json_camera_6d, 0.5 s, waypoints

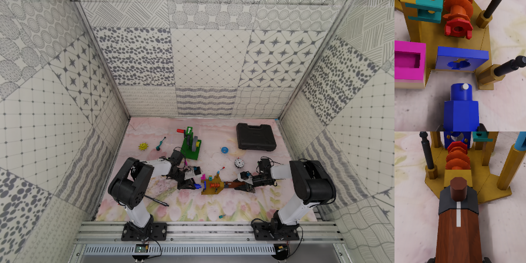R 216 295 881, -87 31 37, -1 -77 63, 32. L -21 295 869, 67 59 44, 2 58 -81, 25. Camera 888, 2 -64 -77
{"right": {"position": [0.216, 0.295, 0.881], "rotation": [-0.485, -0.552, -0.678, -0.008, -0.773, 0.635], "gripper": 0.032}, "left": {"position": [-0.021, 0.295, 0.869], "rotation": [0.738, -0.557, -0.381, 0.020, 0.582, -0.813], "gripper": 0.025}}

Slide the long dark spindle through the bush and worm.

{"right": {"position": [0.216, 0.295, 0.881], "rotation": [-0.486, -0.553, -0.677, -0.007, -0.772, 0.635], "gripper": 0.000}, "left": {"position": [-0.013, 0.293, 0.868], "rotation": [0.701, -0.585, -0.408, 0.002, 0.574, -0.819], "gripper": 0.001}}
